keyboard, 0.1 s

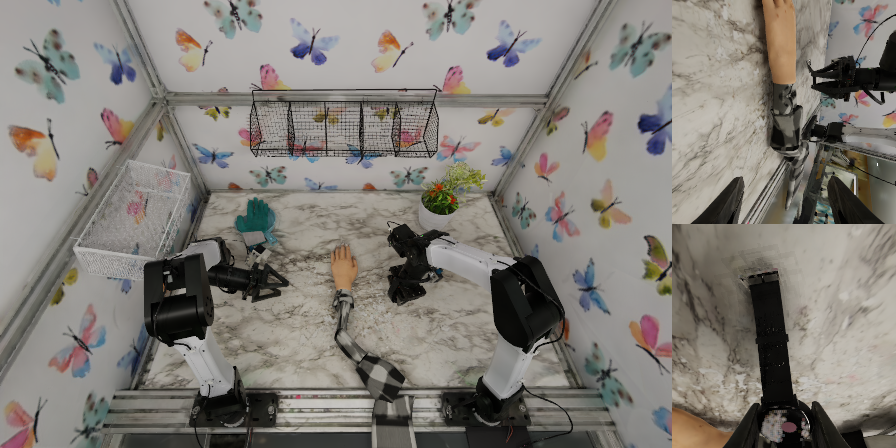R 188 825 398, -16 98 -8, 34 -2 -94, 38. L -147 765 393, 91 42 0, 42 -91 1, 59. Camera 881, 1 78 63, 100 -1 0

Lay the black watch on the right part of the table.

R> d10 w2 x38
